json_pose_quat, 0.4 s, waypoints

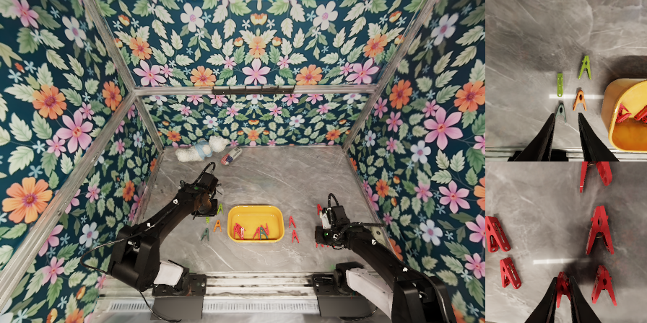R 176 -269 25, 26 13 -96, -12 -98 -16, 18. L 261 216 104, 19 1 -98, 1 -100 0, 32. Camera -109 54 904, 63 1 -77, 0 -100 -1
{"right": {"position": [0.176, -0.269, 0.025], "rotation": [0.072, -0.987, 0.070, -0.126], "gripper": 0.018}, "left": {"position": [0.261, 0.216, 0.104], "rotation": [0.002, -0.996, -0.004, -0.094], "gripper": 0.032}}

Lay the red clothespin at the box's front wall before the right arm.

{"right": {"position": [0.189, -0.273, 0.019], "rotation": [0.059, -0.989, 0.084, -0.103], "gripper": 0.004}, "left": {"position": [0.261, 0.216, 0.105]}}
